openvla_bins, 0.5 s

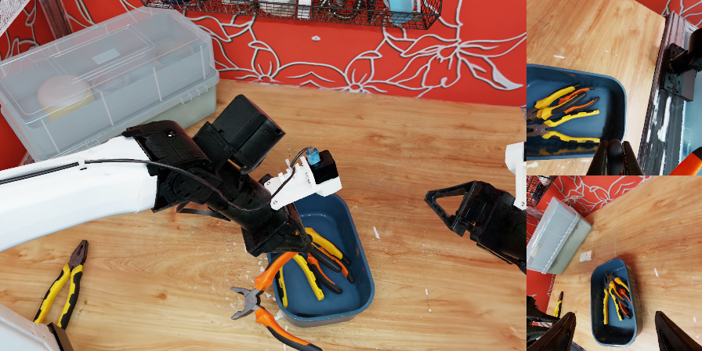R 256 45 584, -44 -23 87, 77 39 50, 72. L 53 91 600, 67 52 53, 20 56 -81, 15. Camera 724, 1 -63 -78

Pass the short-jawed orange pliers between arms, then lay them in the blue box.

103 132 108 118 78 139 192 123 115 118 83 142 84 0
